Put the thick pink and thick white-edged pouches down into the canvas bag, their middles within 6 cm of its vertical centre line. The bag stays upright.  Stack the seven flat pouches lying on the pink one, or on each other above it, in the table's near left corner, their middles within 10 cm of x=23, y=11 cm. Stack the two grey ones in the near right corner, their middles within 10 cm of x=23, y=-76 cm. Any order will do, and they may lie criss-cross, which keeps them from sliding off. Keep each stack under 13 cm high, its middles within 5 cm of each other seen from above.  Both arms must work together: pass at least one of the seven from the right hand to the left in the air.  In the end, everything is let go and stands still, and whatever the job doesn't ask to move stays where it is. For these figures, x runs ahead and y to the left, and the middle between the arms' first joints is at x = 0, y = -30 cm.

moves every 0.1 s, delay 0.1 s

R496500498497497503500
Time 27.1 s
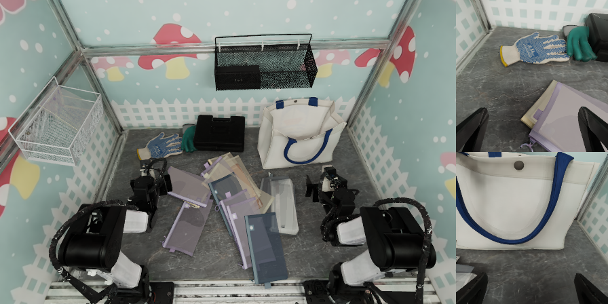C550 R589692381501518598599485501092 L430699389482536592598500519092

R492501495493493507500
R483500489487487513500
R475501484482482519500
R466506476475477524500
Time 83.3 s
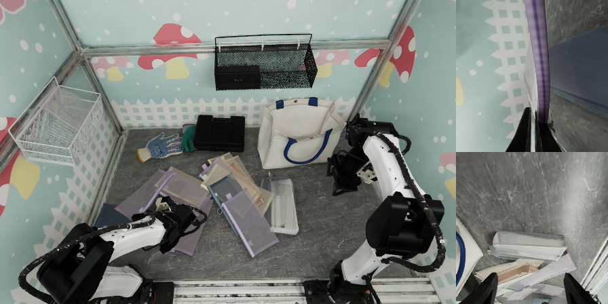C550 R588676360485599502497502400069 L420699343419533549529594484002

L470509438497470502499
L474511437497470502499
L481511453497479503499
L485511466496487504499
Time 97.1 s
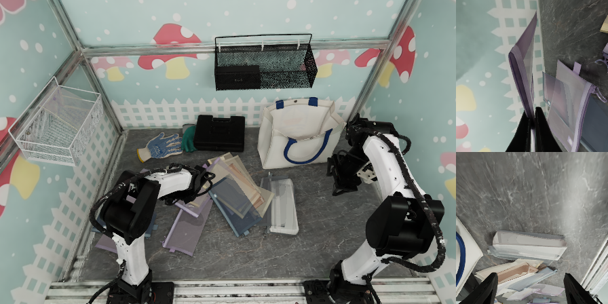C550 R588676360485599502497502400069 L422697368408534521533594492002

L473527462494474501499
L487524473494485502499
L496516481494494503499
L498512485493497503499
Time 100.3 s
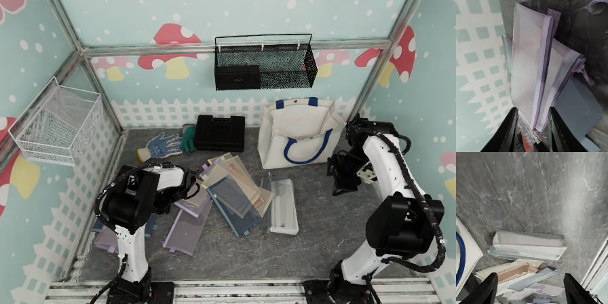C550 R588676360485599502497502400069 L421711358418557497557582496029

hold
L501494508501507500500
L500488515502515501500
L503479528505526502506
L506468540509535502506
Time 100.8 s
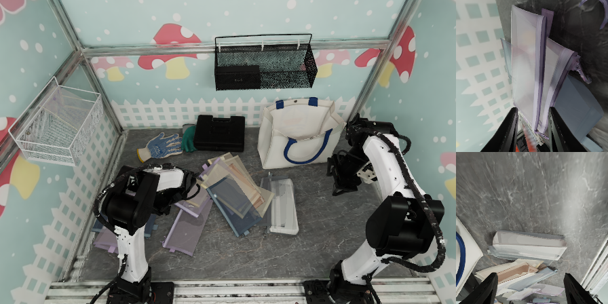C550 R588676360485599502497502400069 L421711358418557501557582490031

L512466549511540502507
L517469552511541503500
L524474553511543504506
L531475554511545504500
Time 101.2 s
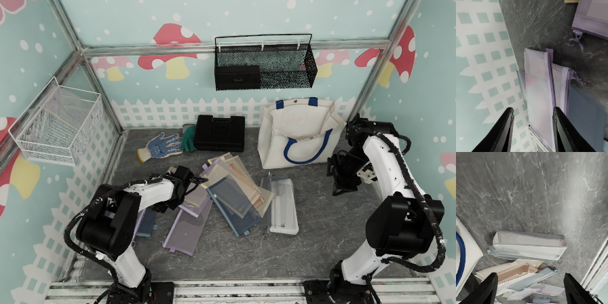C550 R588676360485599502497502400069 L424704366425557533551582474040

L541474553513548503506
L550471554515551501505
L560470548517553500507
L566467542518554499505
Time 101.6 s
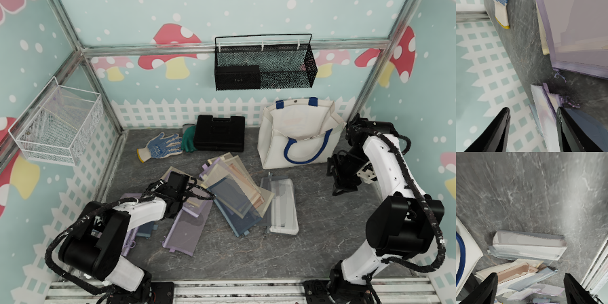C550 R588676360485599502497502400069 L432704375446555563533583455048

L572465532519556499507
L576463524520556498505
L578463512520556497507
L580462503521557496500
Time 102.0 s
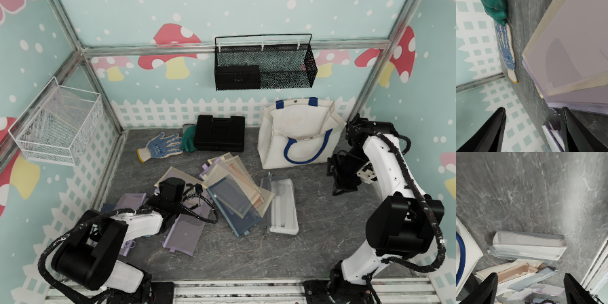C550 R588676360485599502497502400069 L449705379484553583508585448056

L579463491521557496506
L579464481521557496500
L576466469521557495507
L572469460521557495505
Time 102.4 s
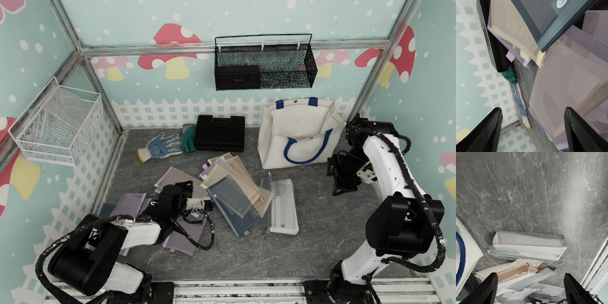C550 R588676360485599502497502400069 L469705374529549582485587454064

L565476449521557494507
L560481442521558494505
L553490444520553494505
L547497447519548494500
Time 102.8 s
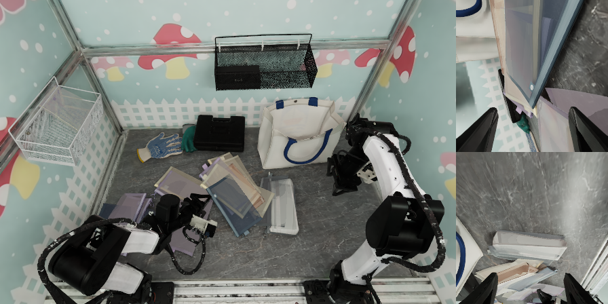C550 R588676360485599502497502400069 L485708358568543559468590471073

L537497467518534493500
L530492486517522492500
L520485498516512492500
L513485500512507494500
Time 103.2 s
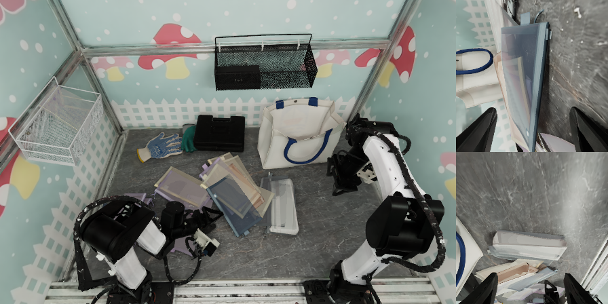C550 R588676360485599502497502400069 L495713348584538538464592488074

L507486500509505496500
L505486500507504496500
L505486501507504496500
L505487501507504496500
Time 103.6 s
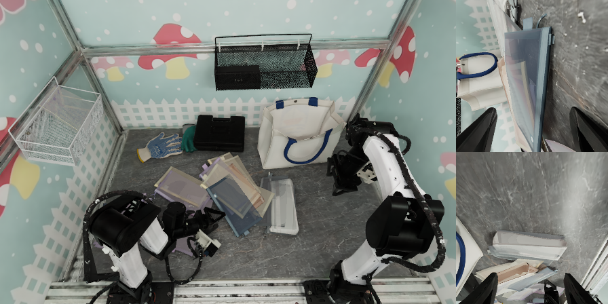C550 R588676360485599502497502400069 L496713348585536538465593491074

L504487501507503496500
L503488502506502497500
L502491502504501498500
L501494501
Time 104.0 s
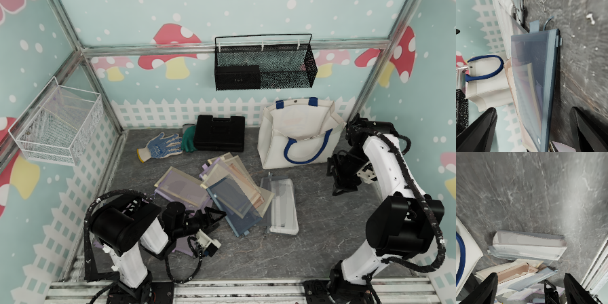C550 R588676360485599502497502400069 L497711347587533536467594496074

L500496501
L500496502
L500497502
L500498501
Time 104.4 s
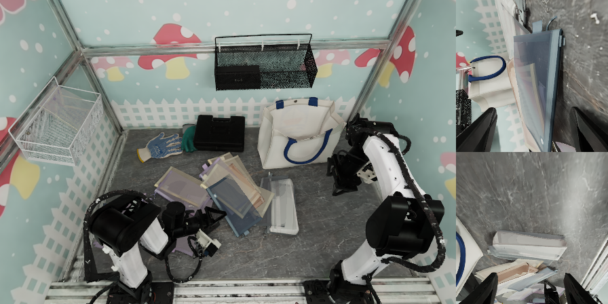C550 R588676360485599502497502400069 L497710347588531536467594498074

hold
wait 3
L503503503
L506505506
L514507510
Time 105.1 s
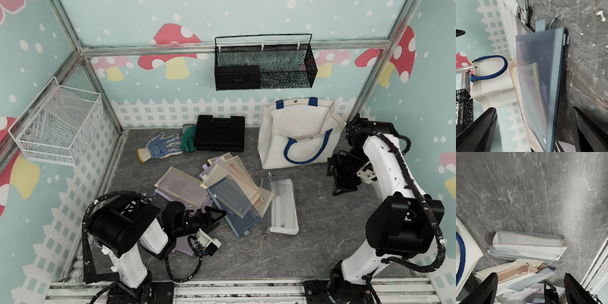C550 R588676360485599502497502400069 L498709348588531537468595498074

L521511512
L525510513
L525508514499497500500
L516505512499496499500
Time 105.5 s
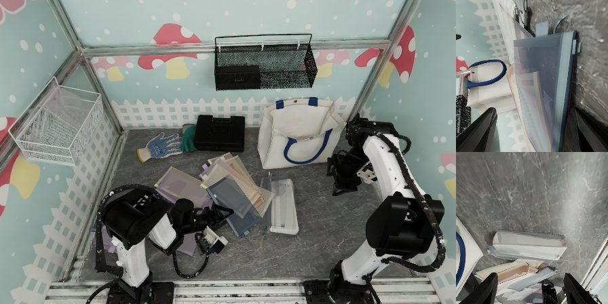C550 R588676360485599502497502400069 L505712350589531534467594499074

L508505509499496499500
L501505506499496500500
L501504504499497500500
L501500503
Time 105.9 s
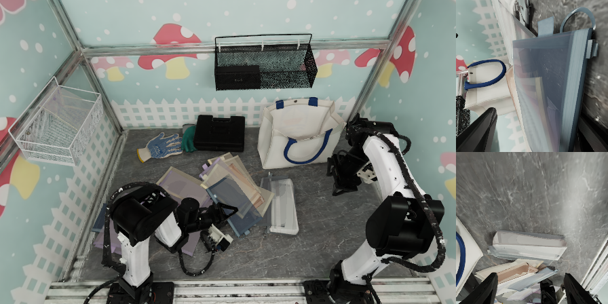C550 R588676360485599502497502400069 L508712352588531536467594499074

L501497503
L500493502501498498489
L499489502502498497489
L498488502503498496475
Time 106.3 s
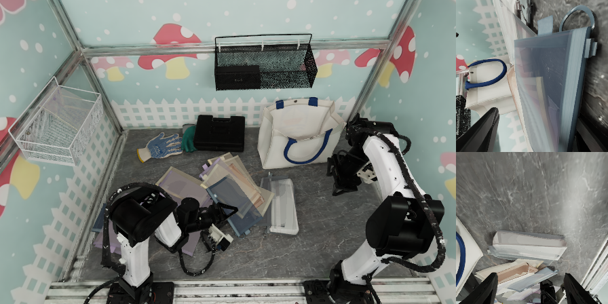C550 R588676360485599502497502400069 L508711353588530536468595499067

L498488502504499496481
L498488502504499496472
L498488501504500495481
L499487501504500495473
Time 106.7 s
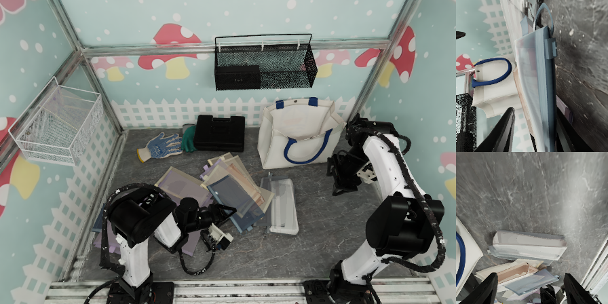C550 R588676360485599502497502400069 L508709353589527537470595502032

L499488502504500495482
L498490503503499496482
L497491502502499497491
L497487502
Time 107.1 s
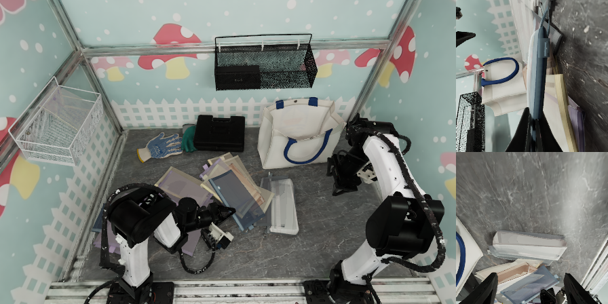C550 R588676360485599502497502400069 L508706353590522537473596507003

L497480502
L497472501
L497470501
L497484501496499501498
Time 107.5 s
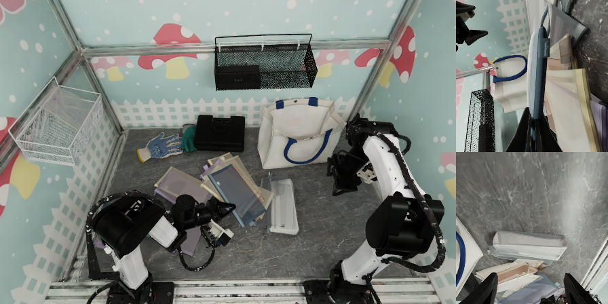C550 R588676360485599502497502400069 L508697353591518538476597511003

L498498502495499502498
L498511502493499503498
L498510502494499503498
L498506503496499501498
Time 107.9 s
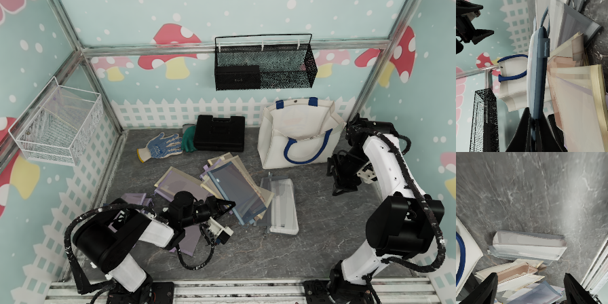C550 R588676360485599502497502400069 L508694353591520537475596509003

L499502504
L499499504
L500500503
hold
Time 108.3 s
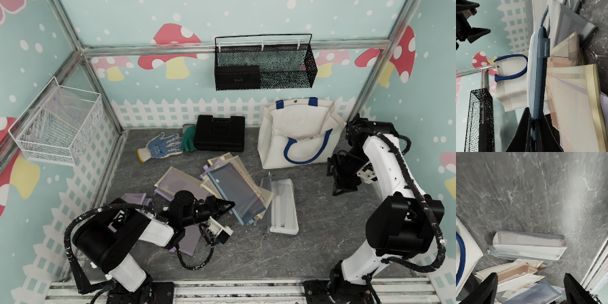C550 R588676360485599502497502400069 L508694353590521538475597507003

hold
hold
hold
hold
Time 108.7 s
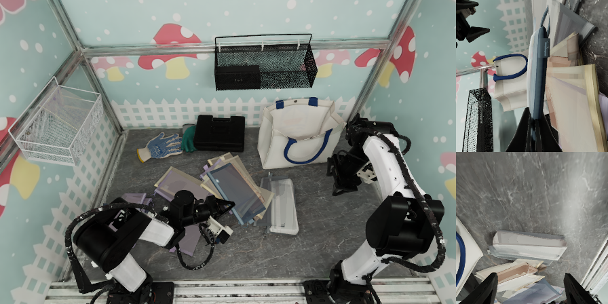C550 R588676360485599502497502400069 L508695353590521537475597506003

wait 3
L492495509501492499498
L484491519500484498498
L467487532500470497498
L452483541499460496498
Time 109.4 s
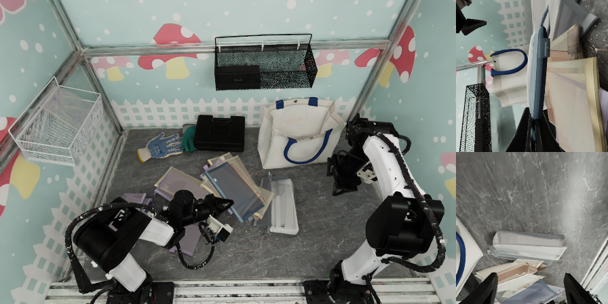C550 R588676360485599502497502400069 L506694357587521544475597503003

L438487542498452496498
L429493541497449496498
L421503533495447496498
L415507526495446496498
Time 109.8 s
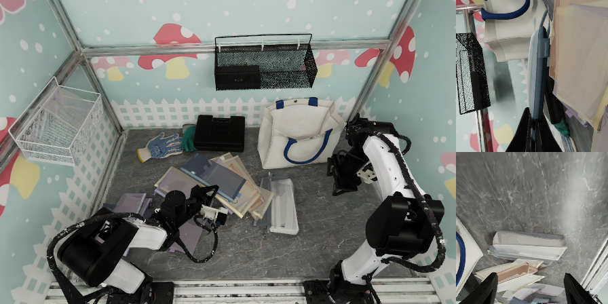C550 R588676360485599502497502400069 L490689369563517576480598494003

L410508516496445496498
L406507508497445495498
L404508497497445495498
L403509488497445495498
